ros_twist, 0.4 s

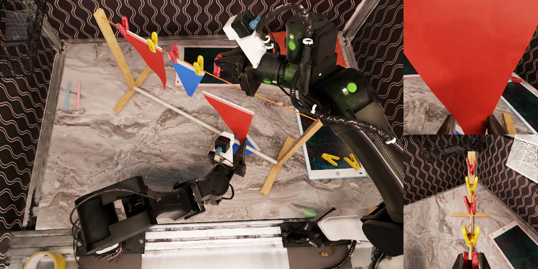R 340 -25 403, 50 78 -37, 85 -53 0, 15. L 255 -82 151, 86 -50 -7, -47 -84 28, 32. Camera -7 29 866, 37 -1 -93, -4 -100 -1

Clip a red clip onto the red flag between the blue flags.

right_twist: {linear: {x: -0.002, y: 0.002, z: 0.000}, angular: {x: 0.00, y: 0.00, z: 0.00}}
right_gripper: {position: 0.000}
left_twist: {linear: {x: 0.028, y: -0.009, z: 0.002}, angular: {x: 0.00, y: 0.00, z: 0.00}}
left_gripper: {position: 0.016}
